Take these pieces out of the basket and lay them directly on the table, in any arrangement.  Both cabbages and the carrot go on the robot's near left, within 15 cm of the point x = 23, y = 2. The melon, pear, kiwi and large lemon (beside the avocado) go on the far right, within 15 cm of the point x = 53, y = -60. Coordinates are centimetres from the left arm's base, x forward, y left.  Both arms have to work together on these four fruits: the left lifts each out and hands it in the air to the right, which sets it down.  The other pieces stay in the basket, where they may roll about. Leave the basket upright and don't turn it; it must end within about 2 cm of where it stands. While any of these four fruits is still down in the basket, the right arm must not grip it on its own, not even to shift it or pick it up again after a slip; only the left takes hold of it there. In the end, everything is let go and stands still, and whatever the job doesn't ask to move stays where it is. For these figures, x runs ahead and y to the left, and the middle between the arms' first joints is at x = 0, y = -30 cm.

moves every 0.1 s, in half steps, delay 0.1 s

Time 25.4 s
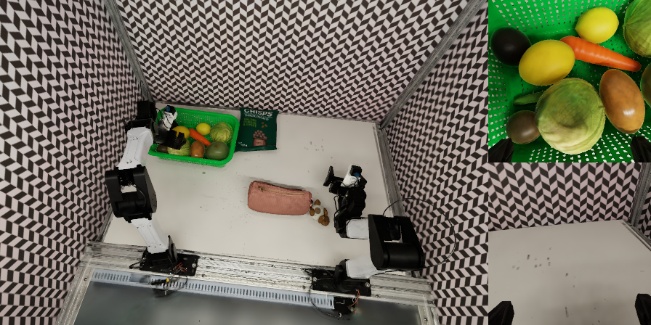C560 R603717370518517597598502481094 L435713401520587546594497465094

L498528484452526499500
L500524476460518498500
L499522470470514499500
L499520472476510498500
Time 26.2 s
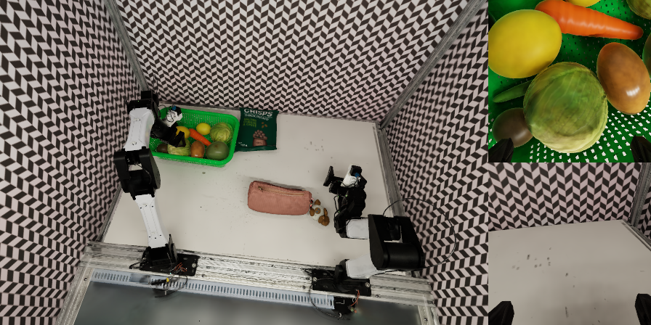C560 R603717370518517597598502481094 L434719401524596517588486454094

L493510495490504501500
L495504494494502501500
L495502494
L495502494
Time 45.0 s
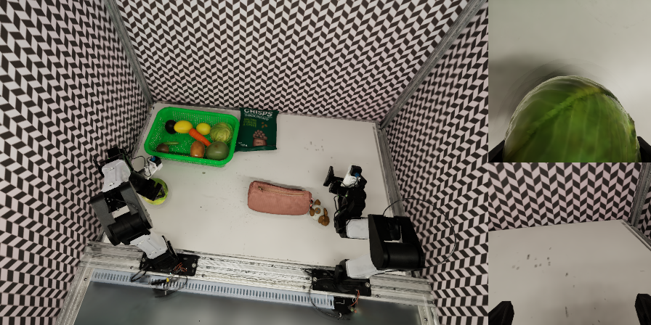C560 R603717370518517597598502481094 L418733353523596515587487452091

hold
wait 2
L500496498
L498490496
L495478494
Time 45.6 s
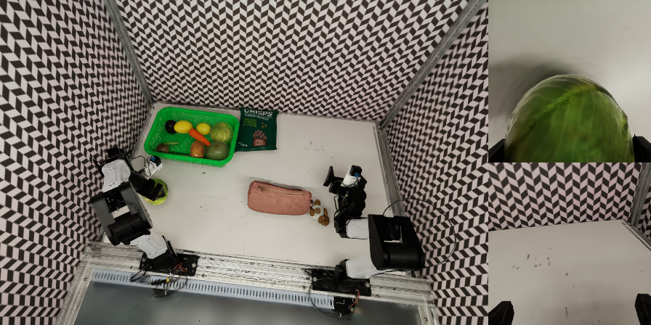C560 R603717370518517597598502481094 L418733353523596515587487452093

L493468493
L489444495500502502500
L487424495502504504500
L501420530507514511500
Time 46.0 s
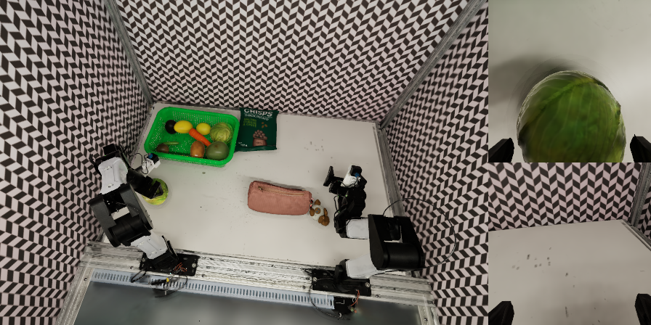C560 R603717370518517597598502481094 L417727354523596516587488452093

L518426559510524517500
L529450573508528521500
L530474577506528521500
L519496572502522522500
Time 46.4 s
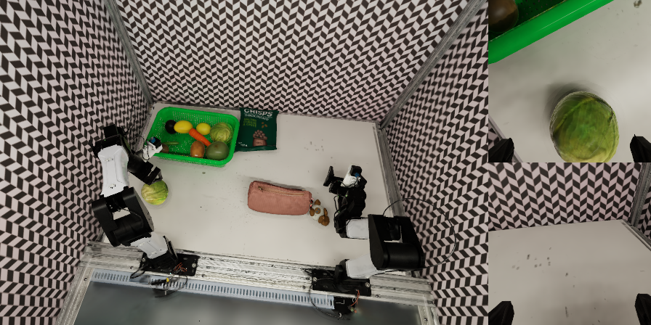C560 R603717370518517597598502481094 L420713364517596524581500441093

L507508548498512516500
L503502554502512518500
L505494566506514520500
L510490583508518523500
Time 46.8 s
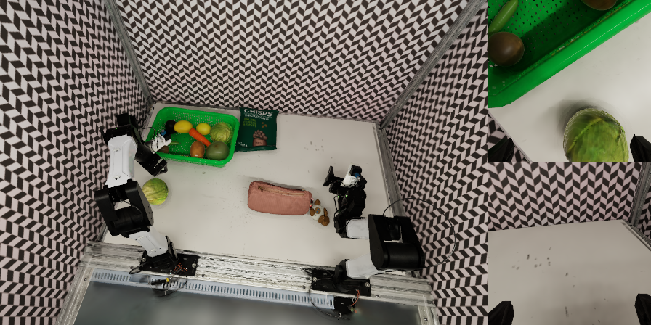C560 R603717370518517597598502481094 L423711373513596524574506433093

L506498564506514520500
L504500564506516520500
L505498570508518521500
L511492587511522525500
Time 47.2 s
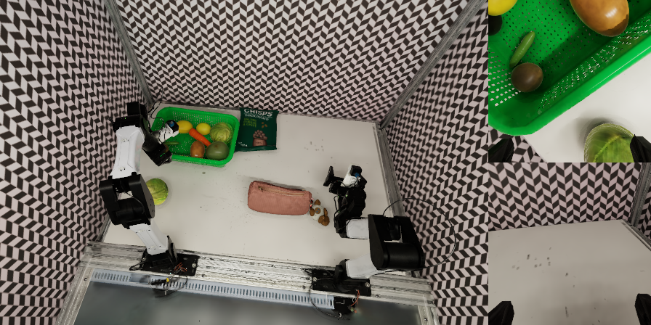C560 R603717370518517597598502481094 L427708383508596527567515428093

L510500565508516521500
L509500567508516521500
L505500572508518523500
L509496592513522525500
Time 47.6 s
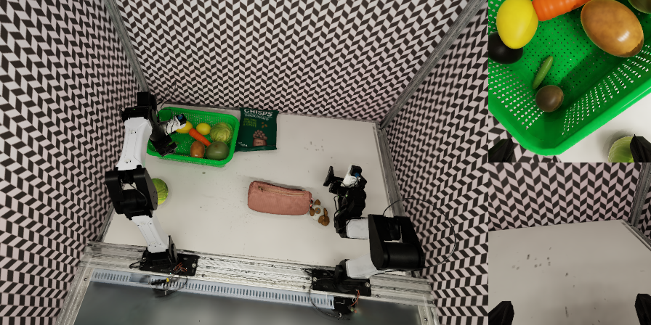C560 R603717370518517597598502481094 L430706394504595532558524422093

L515504595513524527500
L519512595511526527500
L516516597513524527500
L511534591513522527500
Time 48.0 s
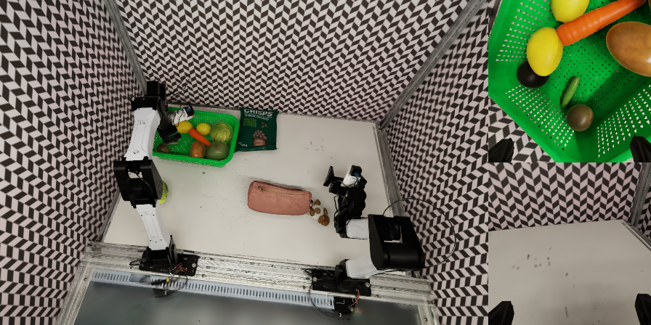C560 R603717370518517597598502481094 L434704407499593538545534417093

L510546581513520525500
L507552572510518523500
L505546566512514519500
L499542554512510515500
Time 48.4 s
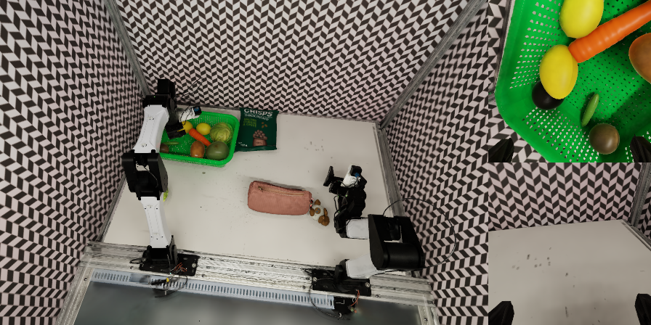C560 R603717370518517597598502481094 L437709416496591541533540414093

L498536544511506513500
L497538534507504509500
L498546524503502510500
L498550520501502508500
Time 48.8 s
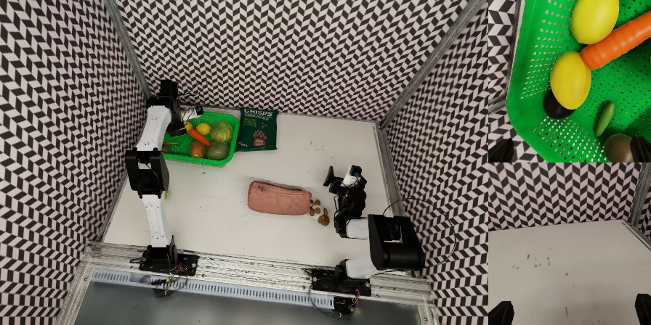C560 R603717370518517597598502481094 L437711421495589546528546416093

L500554518501502508500
L500552518501502508500
L500550518501500508500
L498542518501500506500
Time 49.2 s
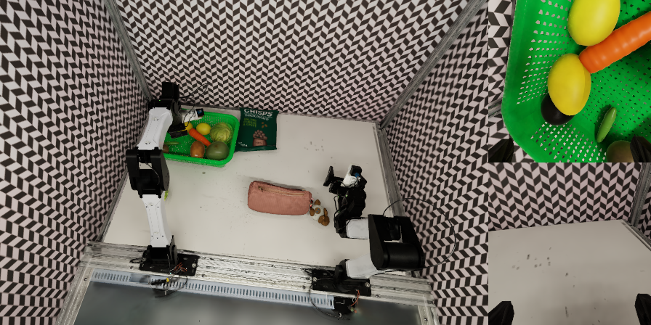C560 R603717370518517597598502481094 L437714422494588547526546415093

L498538516
L497536512
L497534510
L497534508
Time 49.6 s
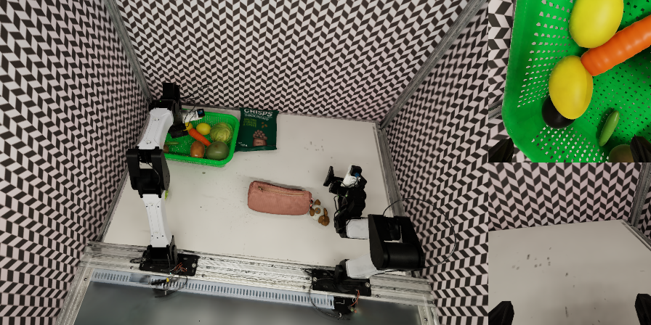C560 R603717370518517597598502481094 L438715423494588547526547416093

L497534508
L497530508
L499520506
L500506504
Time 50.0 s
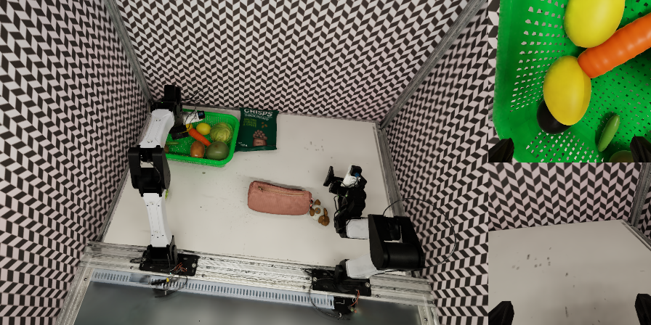C560 R603717370518517597598502481094 L437719423493588546526547415093

hold
L500496500
L500496498
L500496498
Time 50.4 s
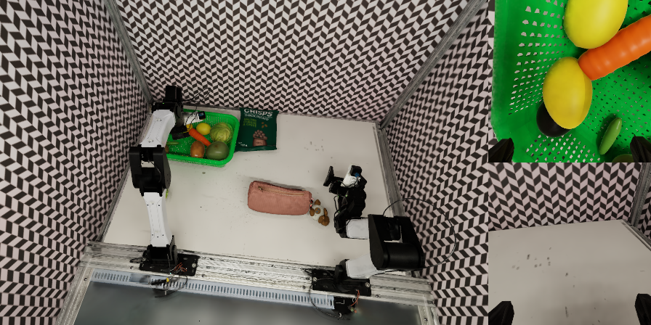C560 R603717370518517597598502481094 L437720424492588547525547415093

L500496498
L500496498
L500496498
L500496498
L500496498
L500496498
L500496498
L500496498
L500496498
L500496498
L500494500
L500494500
L500494500
L497506510500500500481
L494518521500500500481
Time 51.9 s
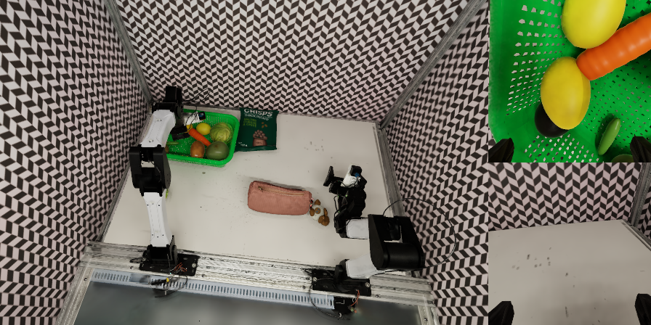C560 R603717370518517597598502481094 L437720424492588546525547415089

L491538533500500500490
L490556545
L490560539
L489560535
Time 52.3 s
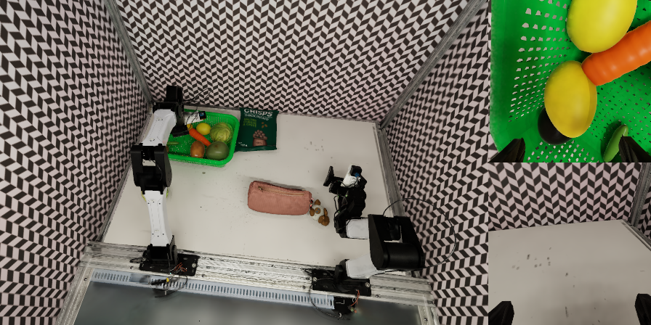C560 R603717370518517597598502481094 L437723427492588546524547415075

L489548533
L490540537
L490538537
L491538533
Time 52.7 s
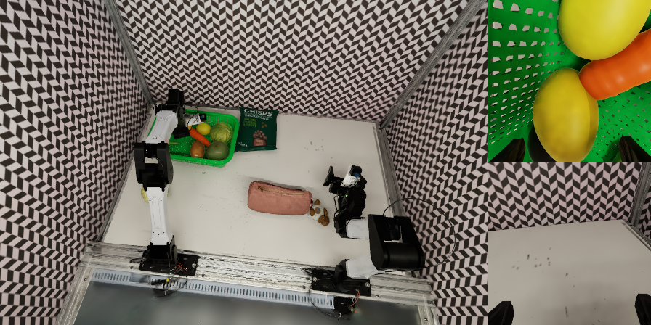C560 R603717370518517597598502481094 L437729429492589545524546415075

L491536529
L491534527
L490532525
L490532525
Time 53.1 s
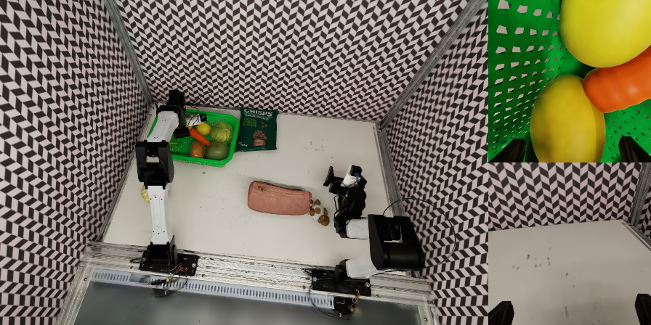C560 R603717370518517597598502481094 L436732431492589546524546415075

L492532523
L494528521
L494524519
L494522517
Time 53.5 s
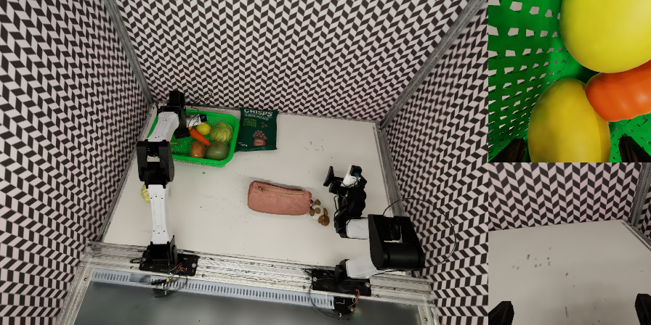C560 R603717370518517597598502481094 L436734432492589546524546415075

L494520517
L493520515
L493520515
L493518511
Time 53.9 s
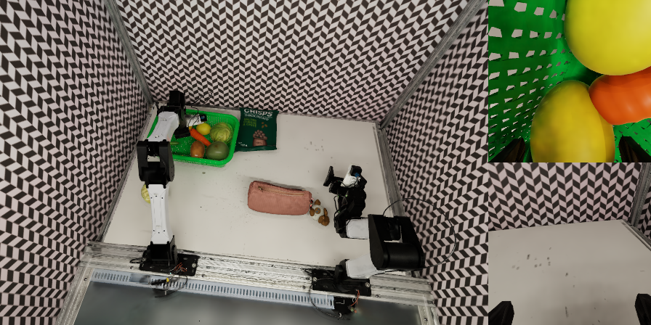C560 R603717370518517597598502481094 L436735433492588546524547415075

L497512506
L500504504
L502496504
L502496502
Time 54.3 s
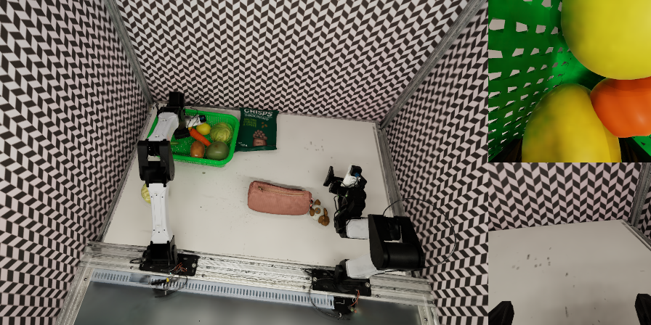C560 R603717370518517597598502481094 L435737434492588546525546415075

hold
hold
hold
L500500498500500500460
L502500498500500500460
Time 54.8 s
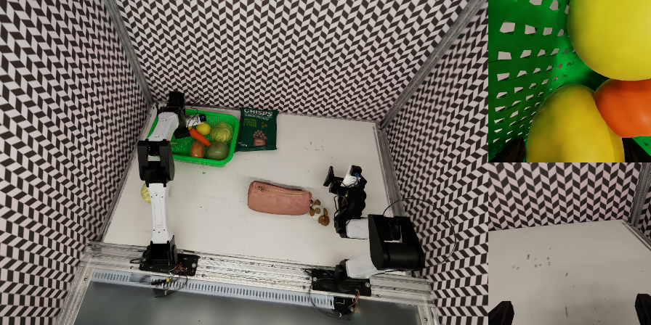C560 R603717370518517597598502481094 L435737435492588546525547415067

L500500500500500500460
L500500498500500500460
L500500498500500500460
L500500498500500500460
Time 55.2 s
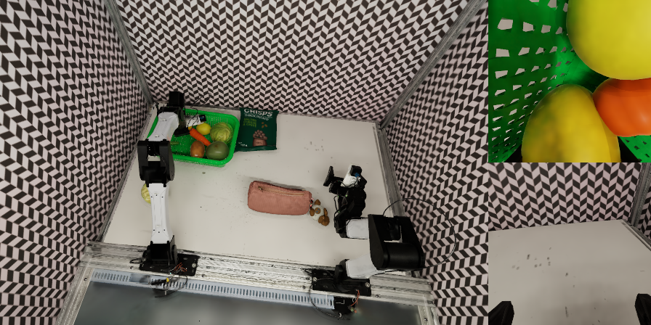C560 R603717370518517597598502481094 L435737435492588546525547415057

hold
hold
hold
hold
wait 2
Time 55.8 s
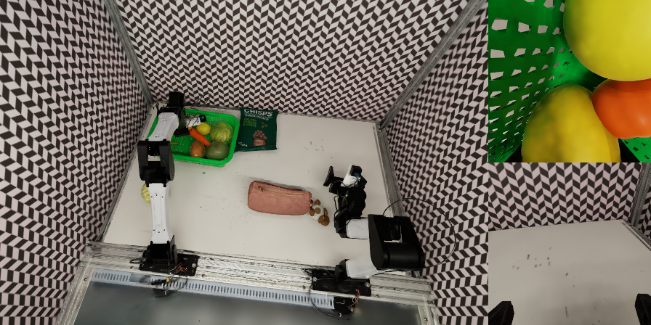C560 R603717370518517597598502481094 L435737435492588546525547415057

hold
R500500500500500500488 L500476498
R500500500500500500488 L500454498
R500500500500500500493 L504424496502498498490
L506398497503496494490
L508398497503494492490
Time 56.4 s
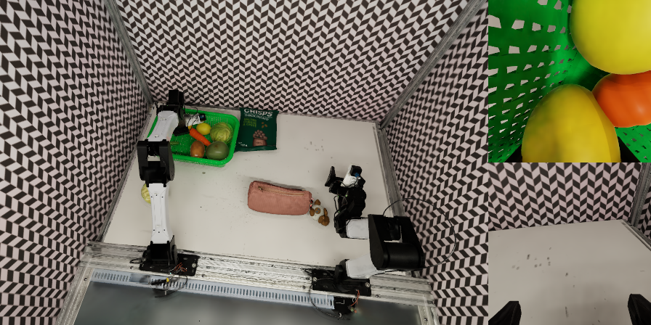C560 R603717370518517597598502481082 L435734434492589546525546415057

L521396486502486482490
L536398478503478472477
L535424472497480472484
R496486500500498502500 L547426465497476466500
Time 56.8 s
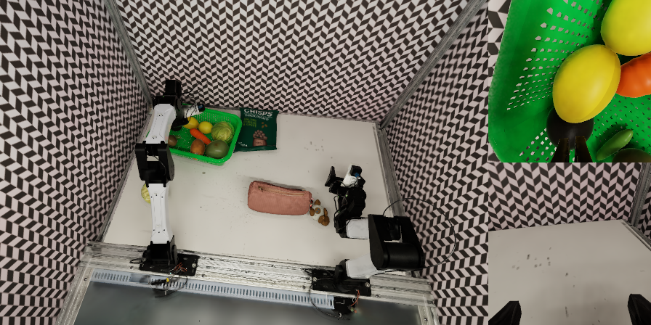C560 R603717370518517597598502481082 L437722435496588547533546417002

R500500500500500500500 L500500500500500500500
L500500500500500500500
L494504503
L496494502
